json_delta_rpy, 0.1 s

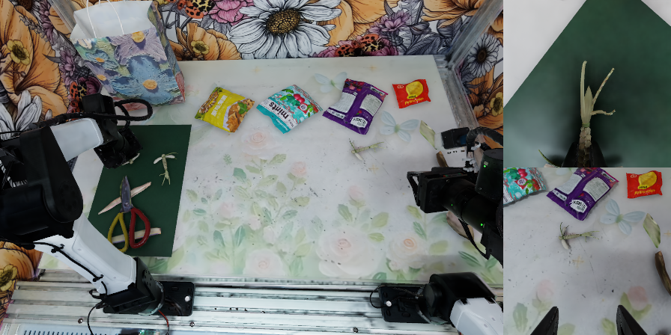R 234 -279 160, 73 11 -67, 14 -99 0, 46. L 367 440 16, 27 22 -94, 62 -78 -1, 10. Camera -20 30 702, 45 7 -89, 3 -100 -6

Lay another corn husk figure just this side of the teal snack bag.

{"left": {"position": {"x": 0.2, "y": 0.6, "z": 0.2}, "grip": 0.09}}
